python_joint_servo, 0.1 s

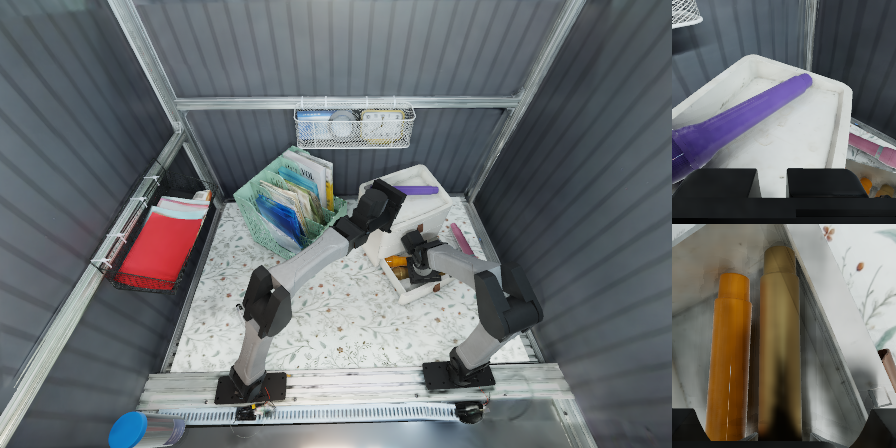R joints 16 97 56 -40 23 106, 324 -238 30, 25 -33 -91, -96 -1 -27, 44. L joints -48 119 111 -12 0 1, 414 -148 254, 64 -69 -34, -74 -68 -1, 0. Camera -107 54 899, 62 -3 -79, -6 -100 -1
right.servo_j([0.281, 1.685, 0.984, -0.704, 0.396, 1.856])
right.gripper.move(0.044)
left.servo_j([-0.831, 2.076, 1.939, -0.215, -0.007, 0.012])
left.gripper.move(0.000)

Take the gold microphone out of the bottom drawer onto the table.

right.servo_j([0.278, 1.687, 1.001, -0.702, 0.396, 1.848])
left.servo_j([-0.830, 2.092, 1.903, -0.232, -0.009, 0.001])
